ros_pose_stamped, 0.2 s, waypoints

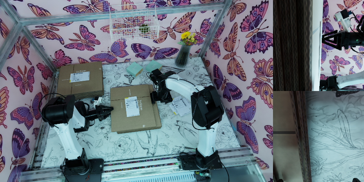R 335 -126 60, -3 4 -100, 8 -100 -4, 77. L 301 169 59, 26 -96 -7, 3 -7 100, 28. Camera -82 12 876, 53 0 -85, -4 -100 -3
right_pose: {position: {x: 0.3348, y: -0.1256, z: 0.0605}, orientation: {x: -0.999, y: -0.040, z: 0.014, w: 0.019}}
right_gripper: {position: 0.0771}
left_pose: {position: {x: 0.3009, y: 0.1685, z: 0.0591}, orientation: {x: 0.725, y: 0.101, z: 0.084, w: 0.676}}
left_gripper: {position: 0.0281}

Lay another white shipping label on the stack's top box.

right_pose: {position: {x: 0.3373, y: -0.1518, z: 0.0985}, orientation: {x: -0.998, y: -0.059, z: 0.009, w: 0.019}}
right_gripper: {position: 0.0780}
left_pose: {position: {x: 0.2998, y: 0.1715, z: 0.0634}, orientation: {x: 0.719, y: 0.096, z: 0.083, w: 0.683}}
left_gripper: {position: 0.0000}
